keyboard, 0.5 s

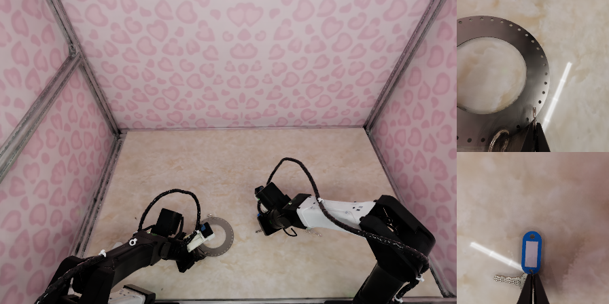R 122 854 397, -18 94 30, 89 3 46, 3. L -100 864 289, 59 80 10, 44 -21 -87, 2. Camera 879, -1 77 64, 100 1 0

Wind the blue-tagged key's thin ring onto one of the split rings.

R> a8 r32 s5 i1 e1 j1 x3 L> r5 w4 x2
